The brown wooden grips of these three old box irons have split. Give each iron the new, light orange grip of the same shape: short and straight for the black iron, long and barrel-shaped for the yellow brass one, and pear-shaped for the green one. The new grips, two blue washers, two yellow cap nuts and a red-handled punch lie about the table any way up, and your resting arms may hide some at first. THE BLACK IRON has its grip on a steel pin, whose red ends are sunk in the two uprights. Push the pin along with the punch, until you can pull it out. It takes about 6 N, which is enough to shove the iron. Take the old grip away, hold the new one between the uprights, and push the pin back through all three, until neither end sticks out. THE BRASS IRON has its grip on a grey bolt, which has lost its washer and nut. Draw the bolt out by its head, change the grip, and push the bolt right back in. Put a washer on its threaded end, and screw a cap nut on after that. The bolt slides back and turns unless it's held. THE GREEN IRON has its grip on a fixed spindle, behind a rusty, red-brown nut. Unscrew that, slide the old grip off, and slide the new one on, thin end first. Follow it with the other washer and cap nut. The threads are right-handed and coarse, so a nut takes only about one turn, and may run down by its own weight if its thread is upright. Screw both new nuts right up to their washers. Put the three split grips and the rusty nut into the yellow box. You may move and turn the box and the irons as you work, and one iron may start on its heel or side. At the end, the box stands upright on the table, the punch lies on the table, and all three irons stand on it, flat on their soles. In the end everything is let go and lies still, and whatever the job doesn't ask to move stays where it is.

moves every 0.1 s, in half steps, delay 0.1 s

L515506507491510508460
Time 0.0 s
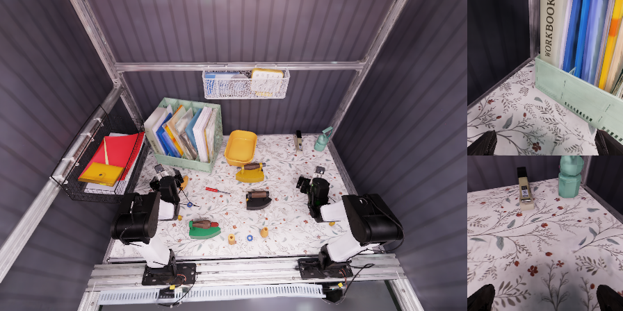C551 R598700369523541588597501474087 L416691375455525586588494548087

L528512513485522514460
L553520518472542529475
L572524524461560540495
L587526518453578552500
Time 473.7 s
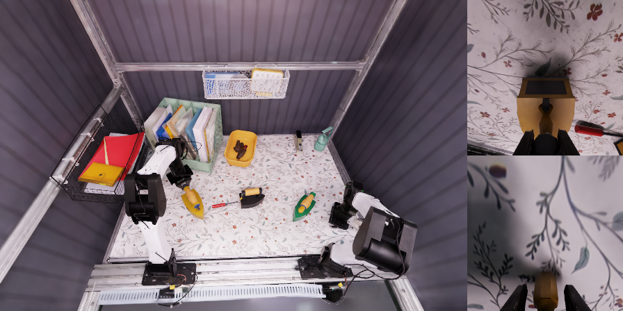C551 R611713319499600501455500411025 L442697360510599486581500559021

R500502500500500500494
R500502500500500500494
R500502500500500500494
R495488490495500503504
R490474478490500505500
R487448481494488500500
R489424488500474494500
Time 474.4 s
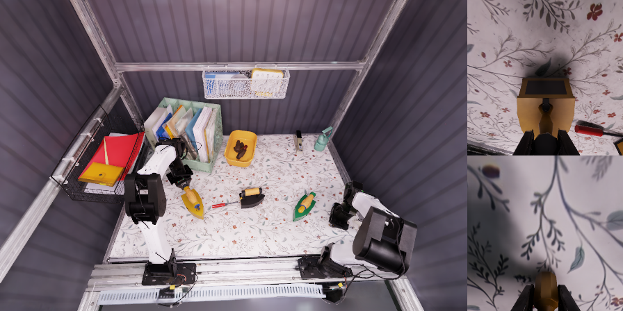C551 R611712317498600498455497411018 L442697360510599486581500559021

R471424487510442482500
R450440472511414476500
R430464456509394476500
R427484444505388476500
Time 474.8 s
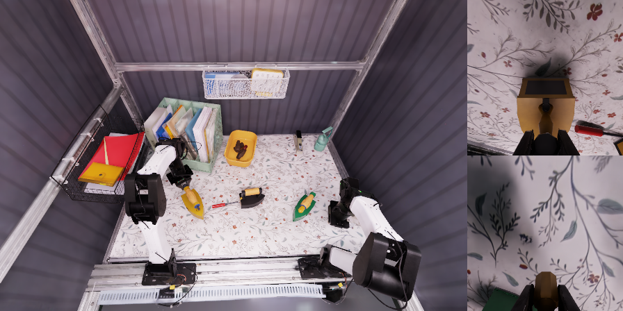C551 R604703316506600507484508402018 L442697360510599486581500559021

R434490450505386476500
R436490462508384475500
R464492474506420481500
R490494486502458486500
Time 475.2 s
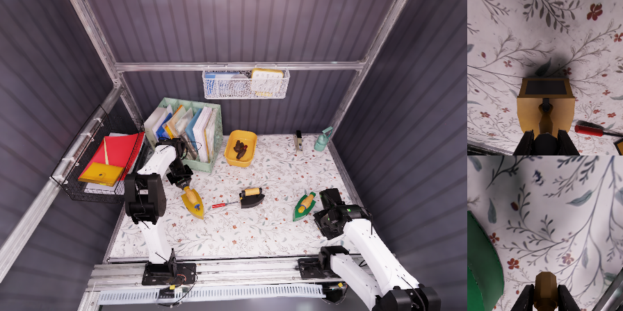C551 R592701309509598518544513411019 L442697360510599486581500559021

R511496493499488491500
R509498497498494493500
R507496498499496496500
R505496497
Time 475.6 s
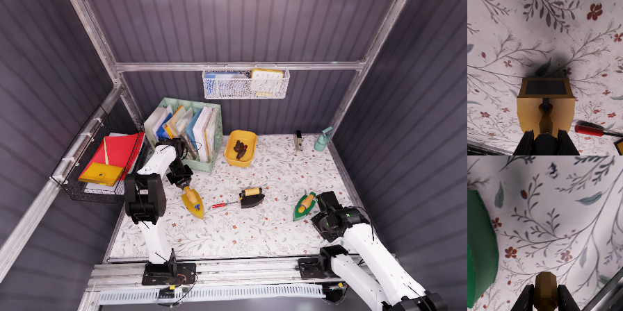C551 R592701308510598519554511417018 L442697360510599486581500559021

R502496499
hold
R501496502
R499496502
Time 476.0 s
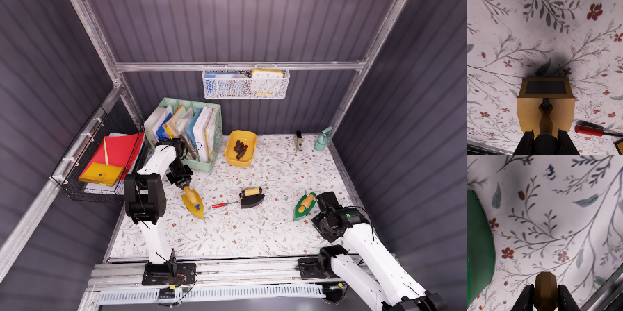C551 R592701308512598519555509417018 L442697360510599486581500559021

R499498502
hold
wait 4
R502486499498498501500
R504474495494496500500
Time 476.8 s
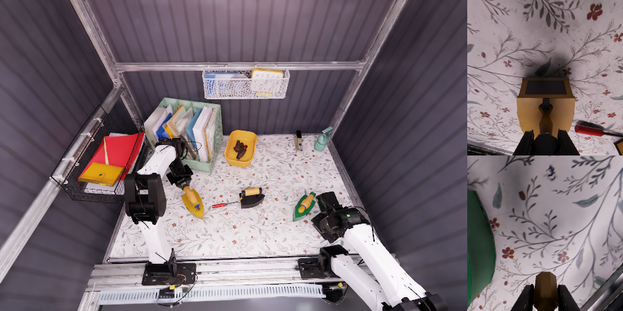C551 R592701308512597519556510417019 L442697360510599486581500559021

R505440510498494499500
R504410526504490499500
R487394563521468494500
R467394588533446489500
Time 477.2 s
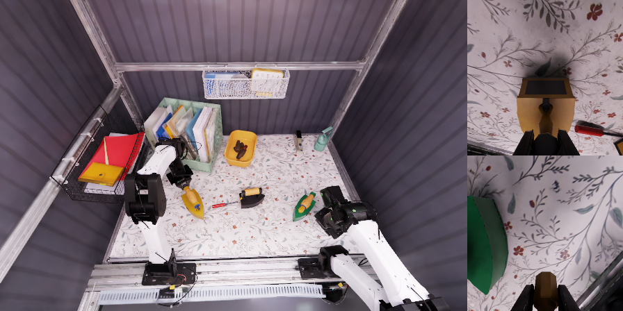C551 R593691311512597522558511419019 L442697360510599486581500559021

R432410599545422482500
R407418607556408480500
R380424606570404477500
R366420603579404480500
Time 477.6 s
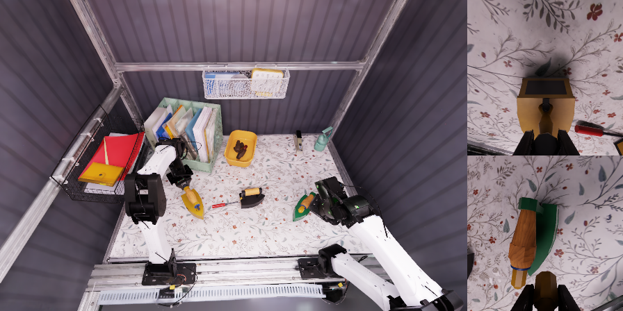C551 R583679323505590544586519452019 L442697360510599486581500559021

R348422587589408483500
R340428572593412484500
R325432551598418486500
R318426541601426491500
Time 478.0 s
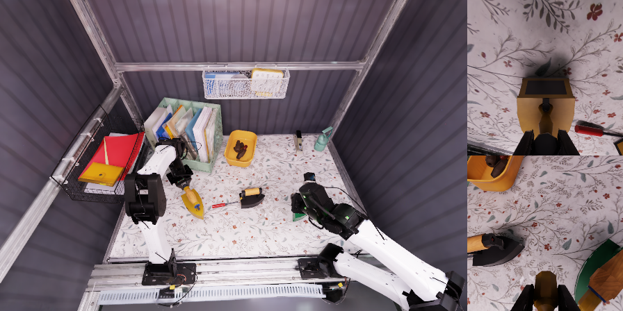C551 R562674332482569571598516510019 L442697360510599486581500559021

R323426525600440495500
R332420516596452500500
R343424507590464500500
R354420499587474503500
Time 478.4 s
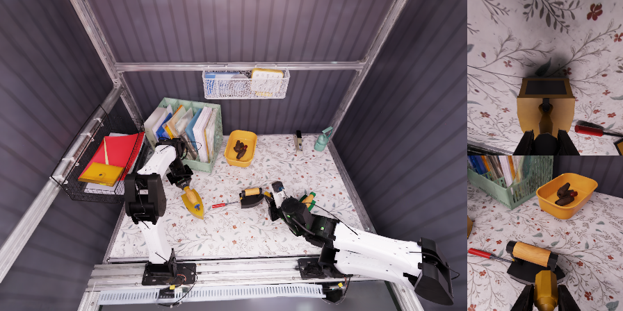C551 R535675333458542581587492549019 L442697360510599486581500559021

R359428490581482502500
R363442483575486500500
R366464474566492497500
R364468471561494498500
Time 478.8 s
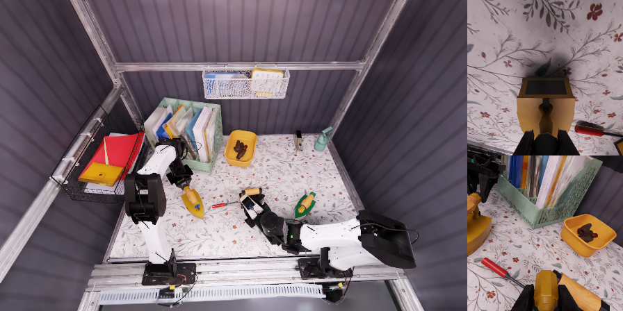C551 R512679330450523583574462555019 L442697360510599486581500559021

R357478461554496502500
R357500454546496499500
R363528448536494498500
R370548446530492497500
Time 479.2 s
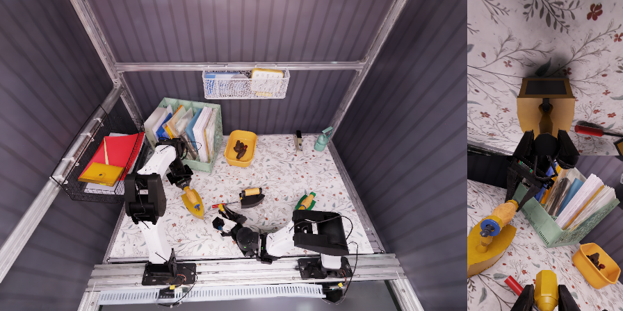C551 R488686323446510584564440548019 L442697360510599486581500559021

R403532475520494502500
R432514502513498506500
R465486519507500512500
R477476520504500516500
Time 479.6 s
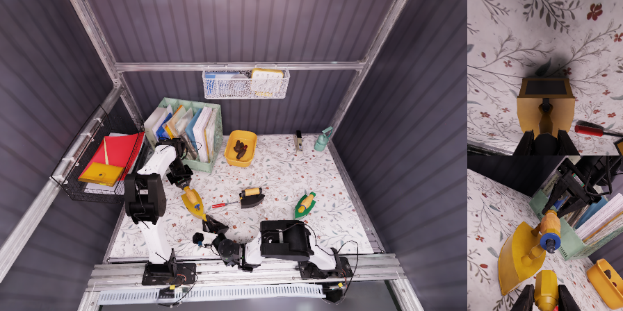C551 R473695318444505583558431544019 L442697360510599486581500559021

R490484514502500513500
R492490506501498511500
R492494500501496509500
R490494499501496509500
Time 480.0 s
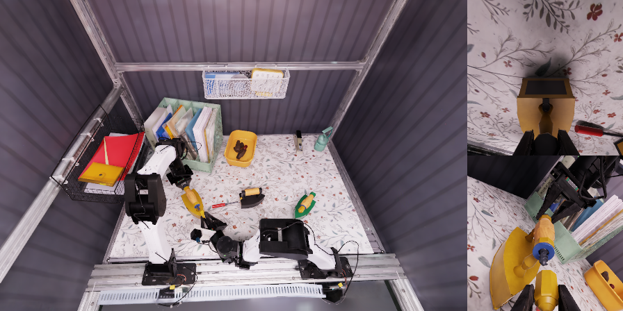C551 R472694321445503584560432542019 L442697360510599486581500559021

R492492500501496511500
R492494500501496511500
R494494500501496509500
R494494500500496506500
R494492498501498504500
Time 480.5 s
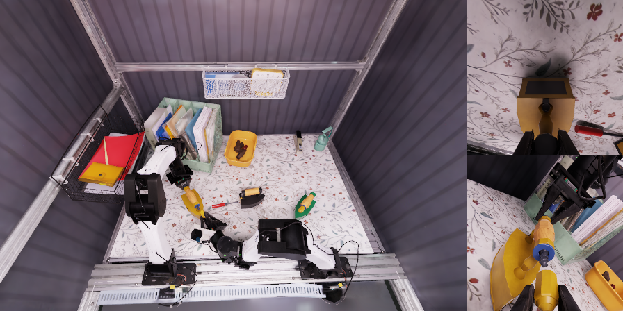C551 R471694321445502584562433542019 L442697360510599486581500559021

R496494499
R496498499
hold
hold
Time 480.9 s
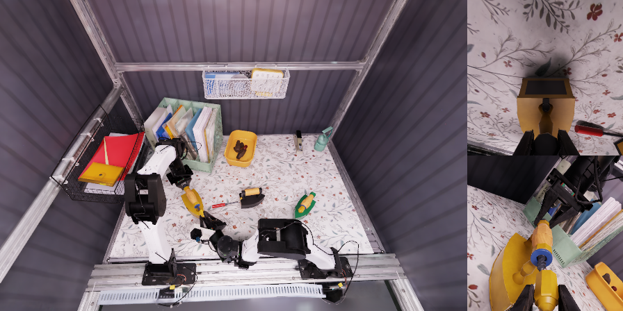C551 R471693321445500583563435542019 L442697360510599486581500559021

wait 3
R498504501
R497506503
R494506505
R494506505
R496504505
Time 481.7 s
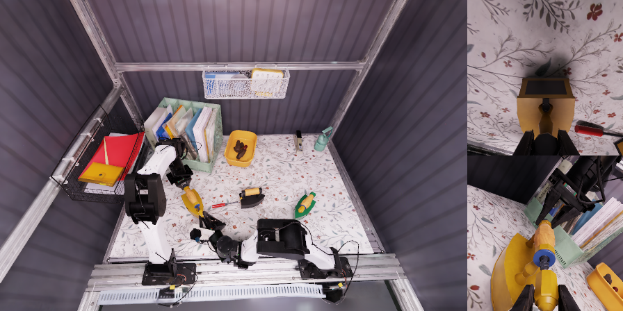C551 R470693321444500583563435542019 L442697360510599486581500559021

R500504506
R501504504
R501504504
R501504502
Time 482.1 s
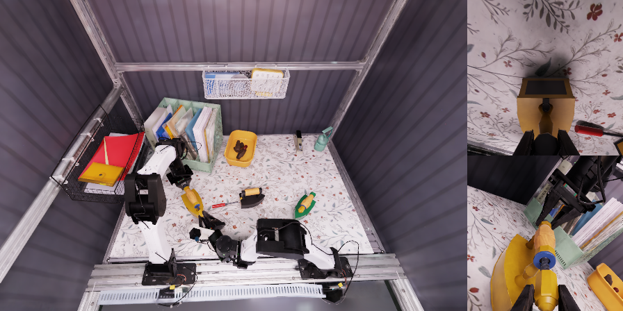C551 R470693321445500583563435542019 L442697360510599486581500559021

R502504501
R500504500
hold
hold
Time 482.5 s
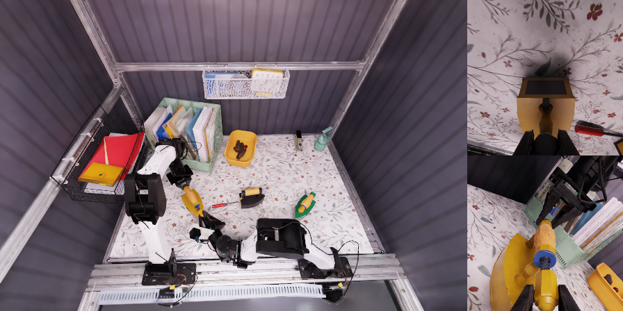C551 R470693322445501583563434542019 L442697360510599486581500559021

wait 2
R499502502499500502500
hold
R496500505
R494498506501502504500
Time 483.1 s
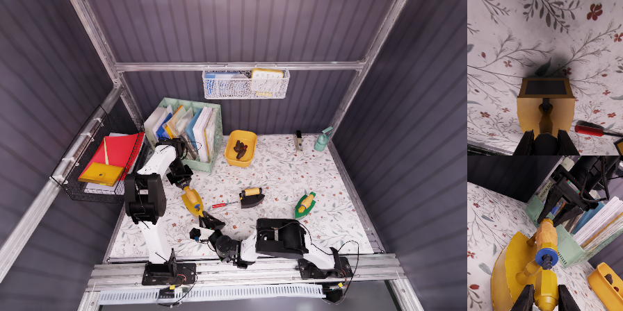C551 R470694322445501583562434542019 L442697360510599486581500559021

R493494510500502506500
R493496510501504504500
R495496509
R498496508
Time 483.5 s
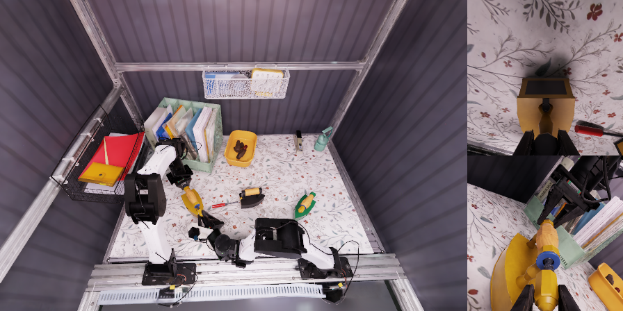C551 R468694323445500584563435542019 L442697360509599486581500559021

R500496506
R500496506
R500496506
R500496506
R500496506510502488500
R500494506520500475500
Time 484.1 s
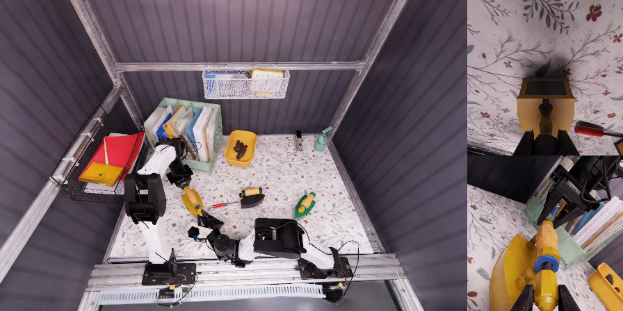C551 R468694323446500584563434541019 L442697360509599486581500558021

R501496509529500461500
R501498509534500452500
R500498508537500448500
R498500508538498445500
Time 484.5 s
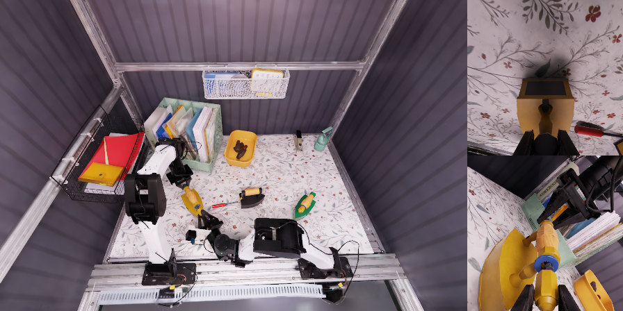C551 R468694323446500584550419531019 L442697360509599487581500558021

R496500507538498443500
R494500505539498441500
R494500506537498440500
R494498506537498440500
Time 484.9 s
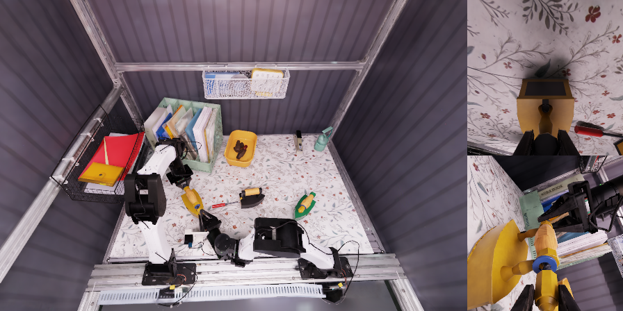C551 R467693323446498584526405515019 L442697360509599487581500558021

R496496507538498438500
R499496504538498438500
R502496501538500438500
R504496501538500436500
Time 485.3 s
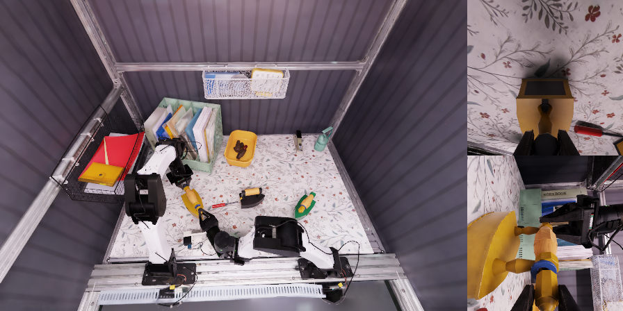C551 R466693324445498583500400497019 L442697360510599487581500558021

R504498501538502438500
R504498501535502442500
R502498501524502455500
R502498501516500469500
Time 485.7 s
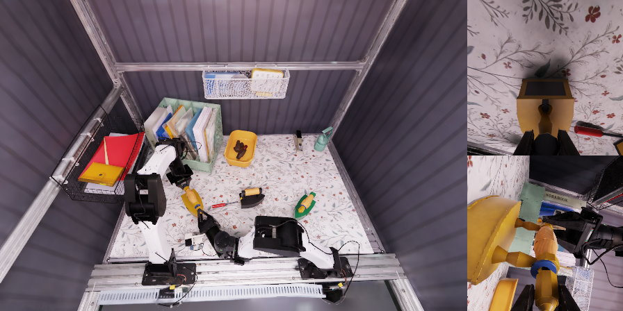C551 R466693324445497583475405480019 L442697360509599487581500558021

R502498501508500480500
R502498501504500487500
R502498501501500490500
R502498501500500492500
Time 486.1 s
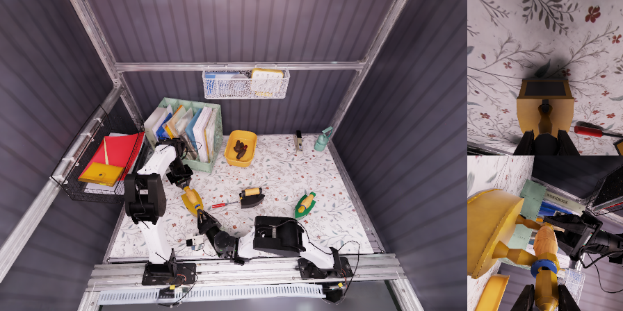C551 R466693324445497583468409476018 L442697360509599487581500558021

R502498501500500492500
hold
hold
hold
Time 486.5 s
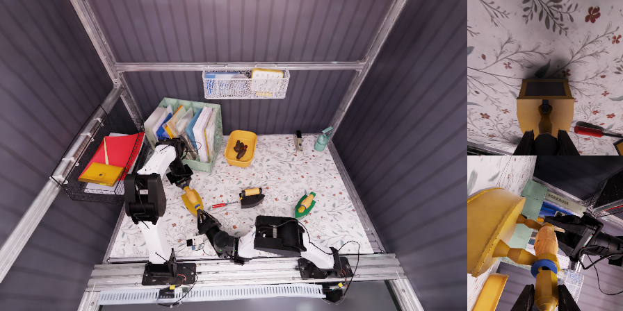C551 R465693324445498583465410475018 L442697360509599487581500558021

hold
hold
hold
hold
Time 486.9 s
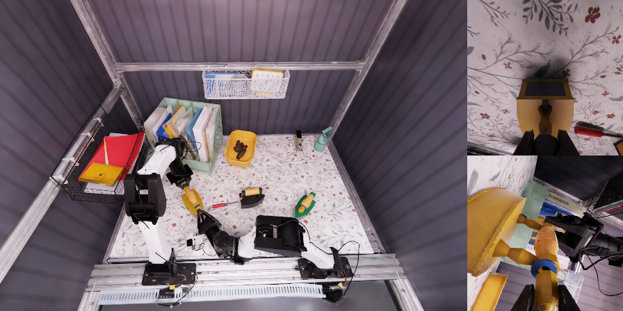C551 R465693324445499583465410475018 L442697360509599487581500558021

hold
hold
hold
hold
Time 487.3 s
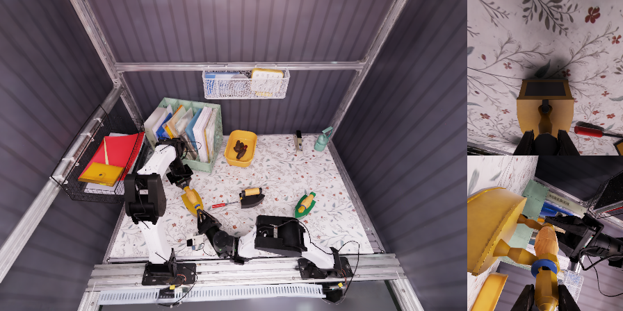C551 R465693324445499583464410475018 L442697360509599487581500558021

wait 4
R501498504
R498498506
R498498506
R498498506
R498496506
R498498506
R498498506487502521500
R498498506474502538500
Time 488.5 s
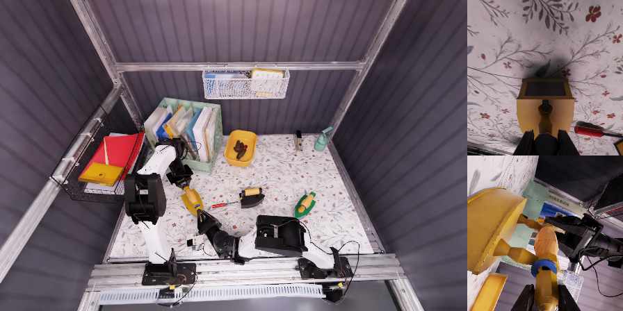C551 R465693324444499583464410476018 L442697360509599487581500558021

R498498508454500568500
R498500508439500590500
R498500508428500606500
R498502508421500614500
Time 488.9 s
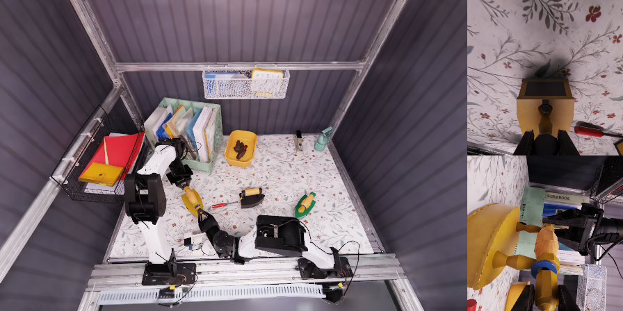C551 R466693324444500583493400495018 L442697360509599487581500558021

R496502507418500617500
R496502507416500619500
R496502507416500619500
R496504507416500619500
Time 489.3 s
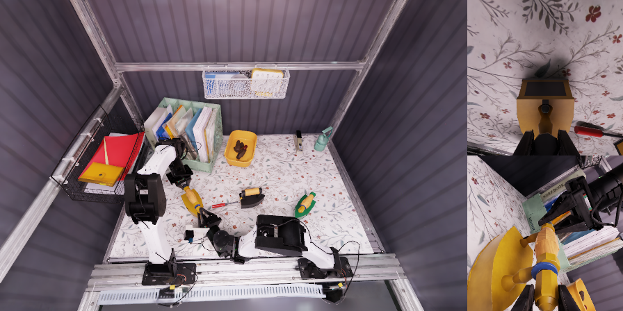C551 R467693325444501583545417532018 L442697360509599487581500558021

R494504506416500619500
R494504506415500621500
R494502505415502621500
R493502504415500621500
